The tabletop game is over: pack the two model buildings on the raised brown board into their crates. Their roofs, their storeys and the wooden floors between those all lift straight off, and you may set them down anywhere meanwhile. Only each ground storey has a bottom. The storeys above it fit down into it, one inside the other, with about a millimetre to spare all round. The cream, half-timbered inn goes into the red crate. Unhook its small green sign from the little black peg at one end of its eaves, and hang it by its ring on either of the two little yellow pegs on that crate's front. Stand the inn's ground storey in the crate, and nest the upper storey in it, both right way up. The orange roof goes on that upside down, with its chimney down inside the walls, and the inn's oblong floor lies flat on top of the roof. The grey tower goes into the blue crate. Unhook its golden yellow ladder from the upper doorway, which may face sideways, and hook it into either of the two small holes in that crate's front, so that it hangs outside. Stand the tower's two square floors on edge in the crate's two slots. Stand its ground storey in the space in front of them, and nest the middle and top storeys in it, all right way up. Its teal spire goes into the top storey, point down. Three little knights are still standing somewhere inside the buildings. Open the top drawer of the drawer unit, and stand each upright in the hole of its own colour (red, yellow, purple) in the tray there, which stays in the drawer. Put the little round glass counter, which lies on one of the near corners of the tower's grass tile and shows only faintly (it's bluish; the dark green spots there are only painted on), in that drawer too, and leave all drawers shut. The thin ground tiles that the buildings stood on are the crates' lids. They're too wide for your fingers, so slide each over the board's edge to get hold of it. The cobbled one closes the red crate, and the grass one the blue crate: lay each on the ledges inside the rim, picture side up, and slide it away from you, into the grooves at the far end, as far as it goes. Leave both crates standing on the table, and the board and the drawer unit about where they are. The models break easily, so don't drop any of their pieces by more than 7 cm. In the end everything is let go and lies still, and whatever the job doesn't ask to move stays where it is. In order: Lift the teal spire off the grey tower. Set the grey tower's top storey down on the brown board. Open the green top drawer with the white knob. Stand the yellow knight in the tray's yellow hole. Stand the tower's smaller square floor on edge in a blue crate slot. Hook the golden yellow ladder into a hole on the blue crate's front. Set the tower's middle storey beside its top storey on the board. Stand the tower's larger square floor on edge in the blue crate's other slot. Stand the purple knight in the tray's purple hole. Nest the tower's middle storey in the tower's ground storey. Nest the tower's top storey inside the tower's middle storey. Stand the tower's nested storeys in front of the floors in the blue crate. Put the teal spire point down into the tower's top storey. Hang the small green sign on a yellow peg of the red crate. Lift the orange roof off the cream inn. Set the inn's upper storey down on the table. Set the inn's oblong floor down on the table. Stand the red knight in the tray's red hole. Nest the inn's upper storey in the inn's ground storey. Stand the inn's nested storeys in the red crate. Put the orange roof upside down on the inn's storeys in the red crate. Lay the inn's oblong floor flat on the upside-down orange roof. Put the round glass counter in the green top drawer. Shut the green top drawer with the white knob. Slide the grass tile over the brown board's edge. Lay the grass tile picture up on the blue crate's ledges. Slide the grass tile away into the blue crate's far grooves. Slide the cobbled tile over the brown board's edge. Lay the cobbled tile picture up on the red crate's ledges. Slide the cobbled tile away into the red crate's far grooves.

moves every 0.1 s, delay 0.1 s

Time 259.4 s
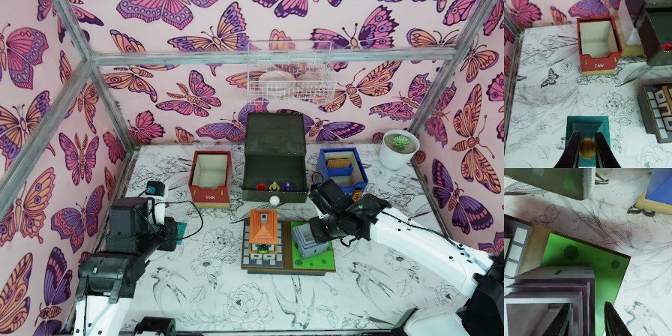C551 R545691347488593536596501529032 L446660338509566575599500488013

hold
R500499499500500500469
R500499499500500500469
R500499500500500500488
R500499499500500500490
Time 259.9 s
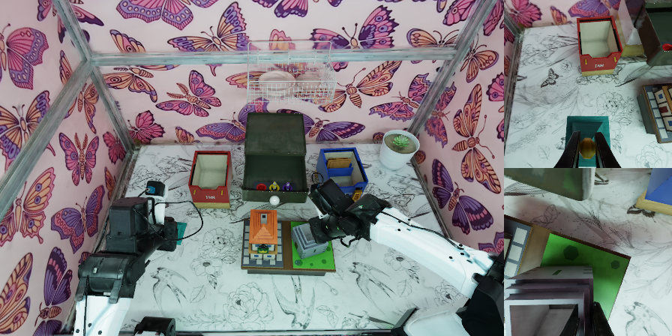C551 R545691347488592536596501529011 L446660338509566575599500488013

R500499499500500500490
R500499499500500500490
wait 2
R501496498
R503492497501500501490
R505484497500500500490
R505477498
R508472503500500500490
R512468509500500501490
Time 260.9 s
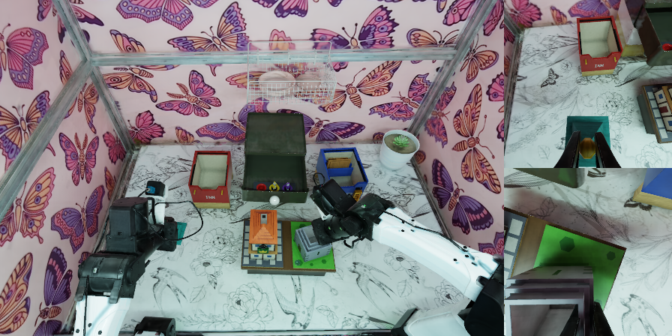C551 R547690345490594534596500529011 L446660338509566575599500488013

R524460515500501501490
R533454517498502500490
R540448528499503500490
R542446536499504500490
R540464553499504499490
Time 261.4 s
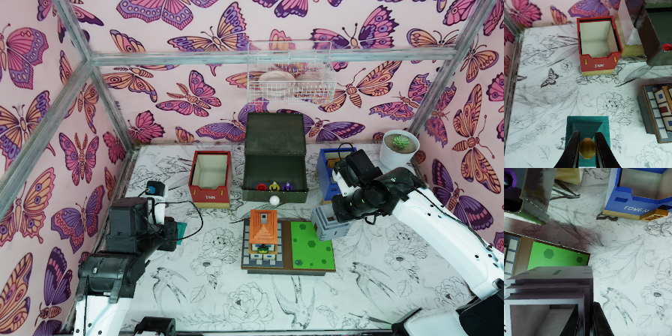C551 R560672353492593536598501521011 L446660338509566575599500488013

R537482564498504499490
R530504571497504499490
R524516574497504500490
R518519569498503500490
R515518564499503501490
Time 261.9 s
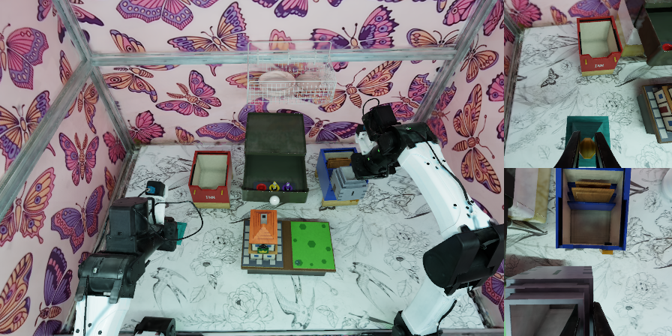C551 R575668380498594533600499509011 L446660338509566575599500488013

R512515557
R511513552502502501490
R507517541503501501490
R503520533503500501490
R501521520501499501490
